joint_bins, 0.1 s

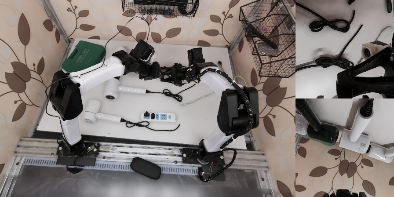R joints 13 96 67 -29 -52 108, 348 -94 163, 15 84 -53, -96 -2 -29, 27. L joints -43 110 94 -36 18 -43, 344 -70 181, 23 -62 -75, -16 -78 60, 38. Camera -131 -35 833, 47 2 -88, 5 -100 1

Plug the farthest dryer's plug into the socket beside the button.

128 128 128 128 128 128 45 128 128 128 128 128 128 105
